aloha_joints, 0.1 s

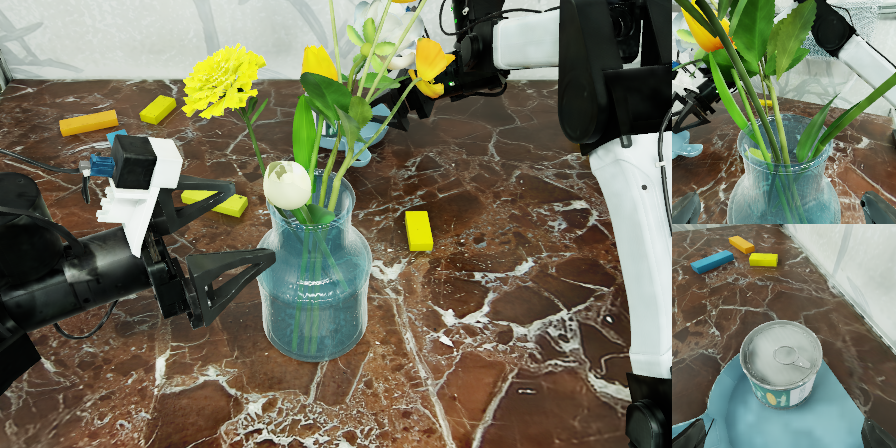R joints 7 144 114 -18 -53 -40, 570 -102 74, 30 84 -46, 94 -35 -2, 97. L joints -34 56 6 50 29 0, 191 63 188, 41 -91 -1, -91 -41 1, 97. Camera -187 -5 562, 71 -4 -71, -5 -100 0
[-0.598, 0.979, 0.112, 0.866, 0.504, -0.004, 1.00, 0.125, 2.513, 1.986, -0.313, -0.926, -0.706, 1.00]

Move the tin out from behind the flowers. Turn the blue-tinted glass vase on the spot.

[-0.628, 0.988, 0.108, 0.890, 0.426, -0.005, 1.00, 0.136, 2.524, 1.999, -0.303, -0.915, -0.691, 1.00]
